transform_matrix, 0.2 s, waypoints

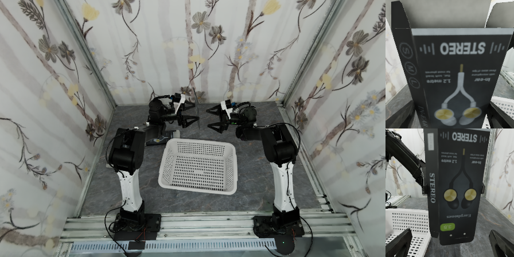R 435 -13 208, -4 99 9, 100 4 -3, 95. L 439 58 250, 15 -99 5, -99 -14 5, 89. Camera -155 44 883, 61 3 -79, 2 -100 -2
right matrix: 0.033 0.999 -0.040 0.435 -0.090 0.043 0.995 -0.013 0.995 -0.030 0.092 0.208; gripper: 0.095
left matrix: 0.043 -0.988 0.146 0.439 0.052 -0.144 -0.988 0.058 0.998 0.050 0.045 0.250; gripper: 0.089

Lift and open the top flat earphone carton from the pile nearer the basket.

right matrix: 0.039 0.998 -0.053 0.435 -0.096 0.057 0.994 -0.009 0.995 -0.034 0.098 0.204
left matrix: 0.010 -0.996 0.084 0.429 0.084 -0.083 -0.993 0.055 0.996 0.017 0.083 0.254; gripper: 0.087
